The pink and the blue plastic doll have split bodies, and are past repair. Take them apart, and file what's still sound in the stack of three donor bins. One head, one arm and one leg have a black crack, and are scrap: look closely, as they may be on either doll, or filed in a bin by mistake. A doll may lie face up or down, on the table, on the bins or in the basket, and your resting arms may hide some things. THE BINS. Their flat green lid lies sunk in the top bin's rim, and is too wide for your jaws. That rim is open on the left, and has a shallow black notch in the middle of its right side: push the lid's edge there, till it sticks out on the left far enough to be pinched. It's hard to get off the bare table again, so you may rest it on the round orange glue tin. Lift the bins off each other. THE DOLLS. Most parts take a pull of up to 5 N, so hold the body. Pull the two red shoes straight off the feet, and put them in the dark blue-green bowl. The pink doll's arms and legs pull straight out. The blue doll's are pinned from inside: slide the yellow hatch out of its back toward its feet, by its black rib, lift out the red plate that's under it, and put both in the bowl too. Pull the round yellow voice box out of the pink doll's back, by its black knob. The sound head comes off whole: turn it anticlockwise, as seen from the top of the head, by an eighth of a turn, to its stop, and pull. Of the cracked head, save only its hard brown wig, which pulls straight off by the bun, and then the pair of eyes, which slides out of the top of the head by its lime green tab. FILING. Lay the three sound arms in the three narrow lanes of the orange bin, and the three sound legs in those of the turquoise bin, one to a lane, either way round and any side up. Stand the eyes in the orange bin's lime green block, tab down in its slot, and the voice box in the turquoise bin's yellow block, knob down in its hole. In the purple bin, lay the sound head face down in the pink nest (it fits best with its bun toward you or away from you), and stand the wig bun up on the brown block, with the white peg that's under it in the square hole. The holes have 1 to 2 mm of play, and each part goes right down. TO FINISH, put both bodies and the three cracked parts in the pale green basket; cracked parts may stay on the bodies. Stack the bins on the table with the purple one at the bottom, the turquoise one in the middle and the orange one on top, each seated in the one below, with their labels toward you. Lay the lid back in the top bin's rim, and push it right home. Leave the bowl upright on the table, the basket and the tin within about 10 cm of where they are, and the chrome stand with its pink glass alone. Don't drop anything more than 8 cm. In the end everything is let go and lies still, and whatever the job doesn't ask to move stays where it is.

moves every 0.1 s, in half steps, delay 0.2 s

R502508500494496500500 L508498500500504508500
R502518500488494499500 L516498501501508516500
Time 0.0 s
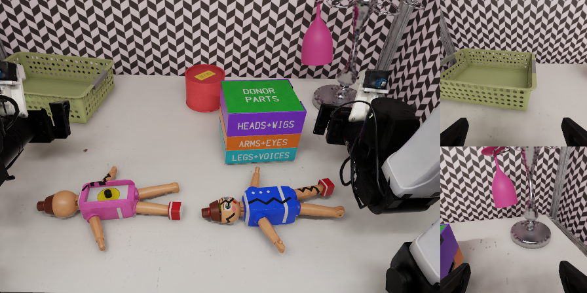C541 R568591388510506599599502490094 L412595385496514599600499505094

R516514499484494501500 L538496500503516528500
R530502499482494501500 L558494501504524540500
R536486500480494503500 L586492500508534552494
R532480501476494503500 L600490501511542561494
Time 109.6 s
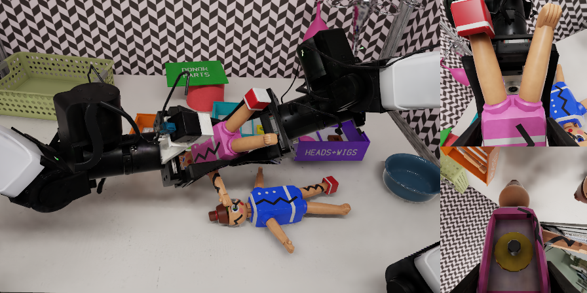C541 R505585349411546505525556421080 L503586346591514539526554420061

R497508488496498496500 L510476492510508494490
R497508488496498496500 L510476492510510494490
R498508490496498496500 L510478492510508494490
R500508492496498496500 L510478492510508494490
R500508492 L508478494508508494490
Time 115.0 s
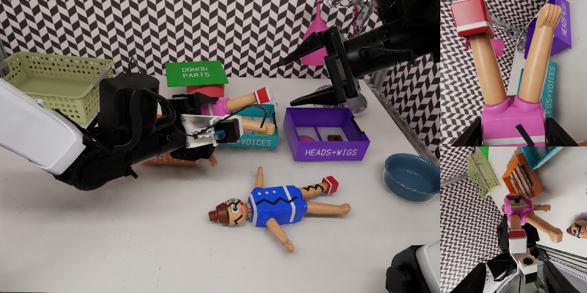C541 R527566362419554522539578452060 L501588369567520572519589458061

R498504502504500502500
R494510504506502506500
R484518505506502506500
R472526503502502506500
R464520502
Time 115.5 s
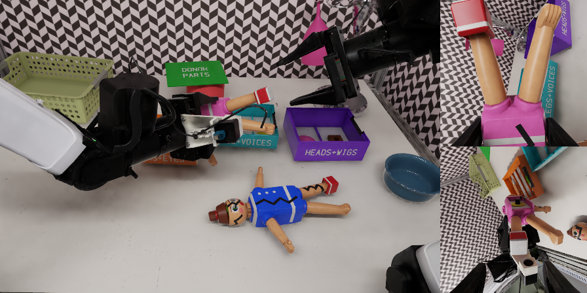C541 R527568363419554524538579452060 L501588369567520572519589458061

R460514502
R464514502504500504500
R468514501
R474514499502500502500
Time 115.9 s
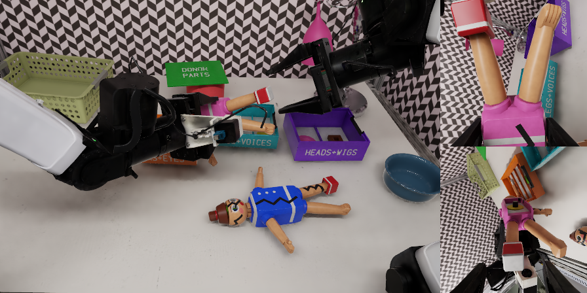C541 R522572364418553523538579452060 L501588369567520572519589458061

R478512497
R486508497
R490508496
R494508496
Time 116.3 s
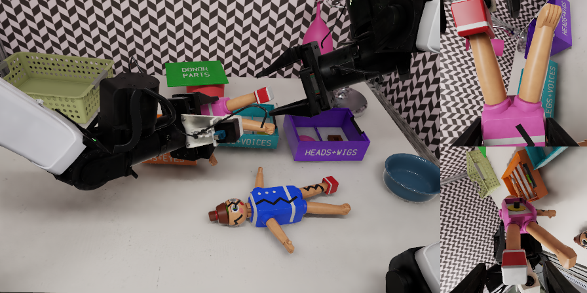C541 R520573364418552523538580453060 L501588369567520572519589458061

R494508494
R494508492
R492508492
R494506494
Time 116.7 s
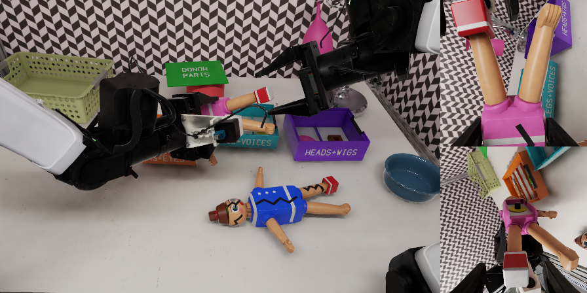C541 R520573365418552523537580453060 L501588369567520572519589458061

R496498496
R498494500
R500494498
hold
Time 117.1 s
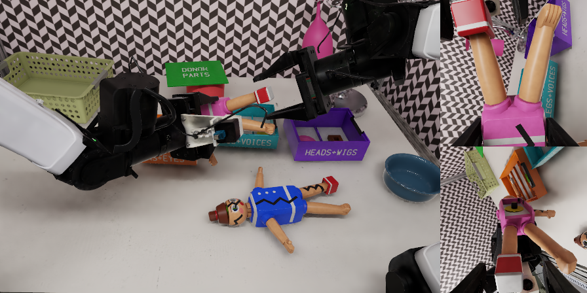C541 R519574364418552523537580453060 L501588369567520572519589458061

hold
hold
hold
R500502500498500500460
R500502500498500500460
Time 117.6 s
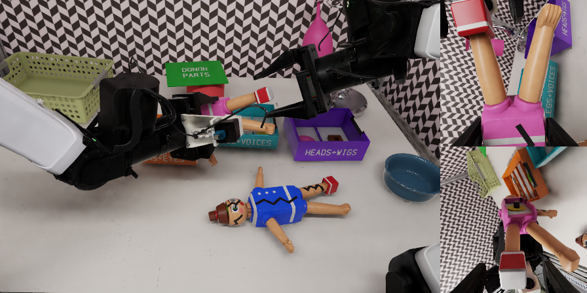C541 R519573364418552524537580453060 L501588369567520572519589458061

R500502500498500500460
R500502500498500500477
R500502500498500500479
R500502500498500500479
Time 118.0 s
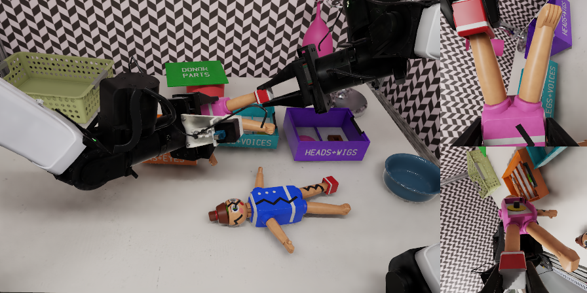C541 R519573364418552524537580453022 L501588369567520572519589458061

R500502500498500500479
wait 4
L496506502498498502490
L492512504498496504490
R502500500 L486518505496494506490
R502498500 L482526507494490510490
R502496502 L476534507491488512490
R502494502502500500490 L471540511489486514490
R502490502 L465546512489484514490
R504486502 L461550514487482515490
R502486502 L463550512487482515490
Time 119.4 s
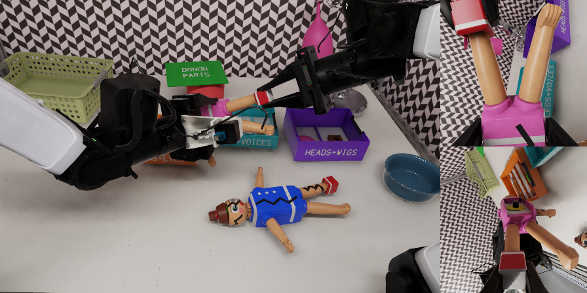C541 R519574364418552523537580452022 L501589369566521572518589458061

R502484502506500502490 L463550512487484515490
R502484502506500502490 L463548510487484515490
R502482502506500502490 L465548510487486513490
R500482502506500502490 L465546510487486513490
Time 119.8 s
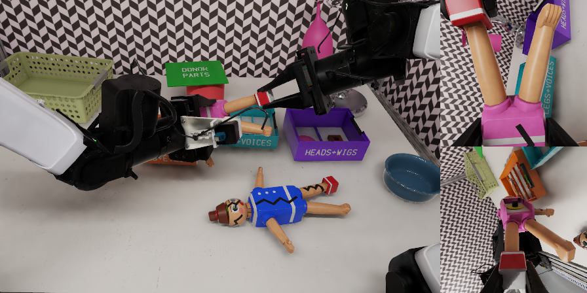C541 R519574364418553523538579452022 L500589370564523573517589457061

R500482500506498502490 L467546511489486514490
R500482500506498502490 L468546509489486514490
R500482500506498502490 L468546509489486514490
R498484498 L470544507489488514490
R496488496 L474544505489490512490
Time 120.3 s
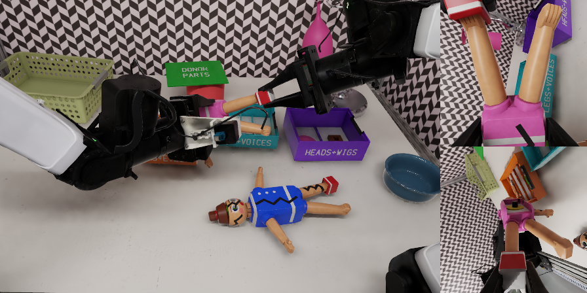C541 R520574365419553524537579452022 L499590371563523574518589458061

R496492496 L488532495492498508490
L509508486496506500490
L519488487500510494490
L518480491504508492490
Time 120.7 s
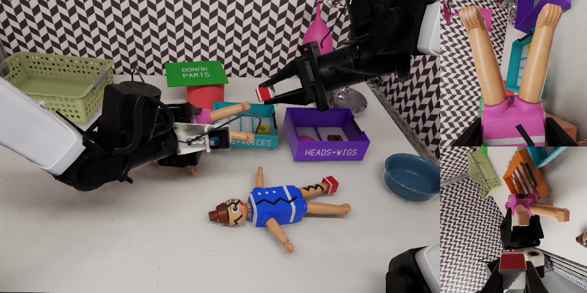C541 R519572364418551524537580453022 L493598373553533578514587453061

R500502504 L516478491504508492490
L514480493504506494490
R502502504 L510480496504504494490
R502502504 L506480500504502494490
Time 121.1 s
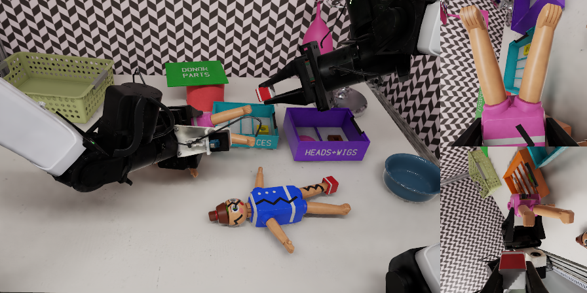C541 R519572364418551524537581454022 L494598372555533576514587452061

L504482502504500494490
L502484502
L500486502
L500490502
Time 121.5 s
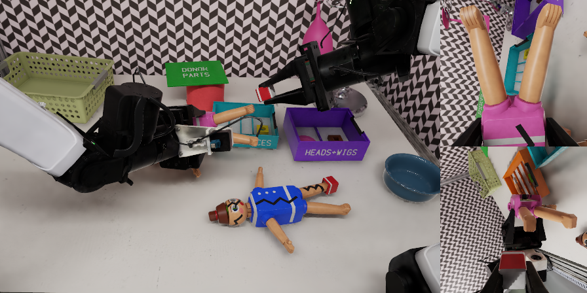C541 R519572364418551524537581454022 L495597372557531576515587453061

L500492502
L500494502
L500494502
L500496500
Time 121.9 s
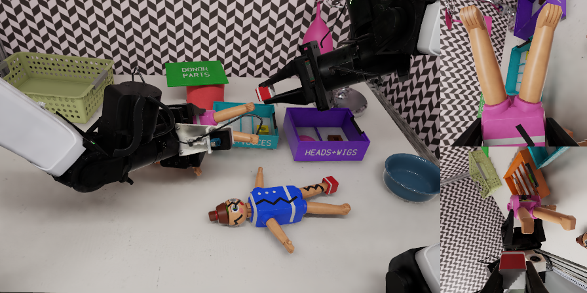C541 R519572364418551524537581454022 L495596372557531576515587454061

hold
hold
hold
hold
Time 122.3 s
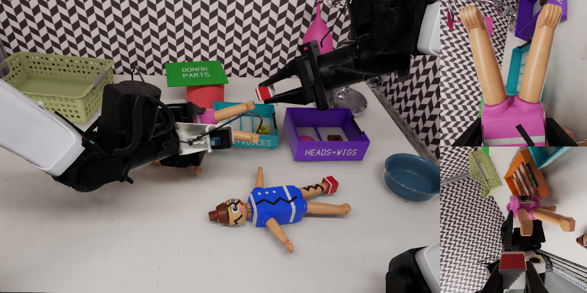C541 R519572364418551524537581454022 L495595371557530576516587454061

R508510492496498496490
R515518485494496492490
R537528480493492482490
R557534481491492476490
R587540486490492465490
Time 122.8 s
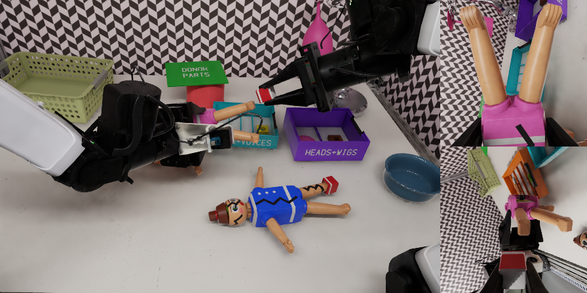C541 R521573363419553522540580455022 L495595371557530576516587454061

R605546483488492459490
R625554482486490453490
R637558476482488449490
R647564475480486445490
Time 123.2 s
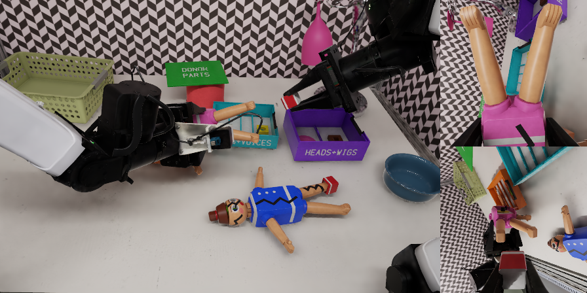C541 R536578366429567523554571455022 L495595371557530576516587454061

R653566473479486443490
R657566471479486441490
R659566471479486441490
R659566473479486441490
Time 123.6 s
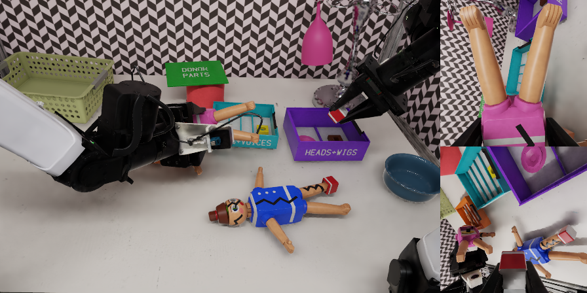C541 R561587367451585519572552453022 L495595371557530576516587454061

R661566475479488443490
R657568477478490445490
R655568483480492447490
R633566488482492455490
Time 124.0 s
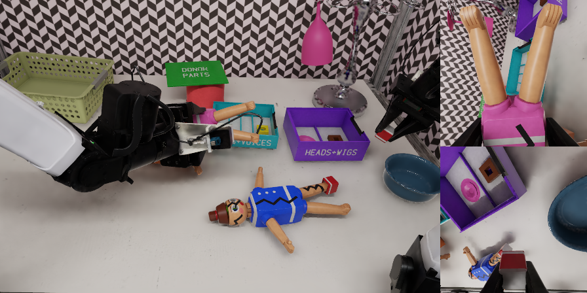C541 R585597366476597511584526453022 L495595371557530576516587454061

R615562491486494461490
R583562490487496471490
R557564489491498482490
R527572477488500491490
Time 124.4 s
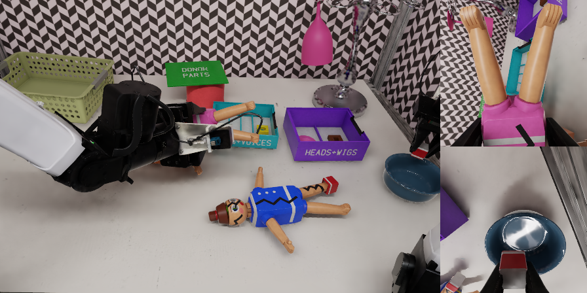C541 R604605367497600507589506454022 L495595371557530576516587454061

R509576472486502499490
R501562472486502501490
R497548474488502503490
R497532476490502504490
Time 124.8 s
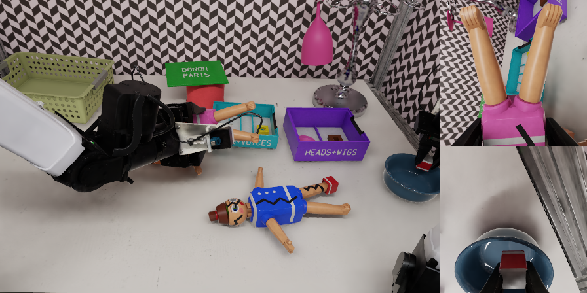C541 R607614366501600504589501455022 L495595371557530576516587454061

R495524476490504504490
R495520474488504503490
R493520472488504505490
R493520472488504505490
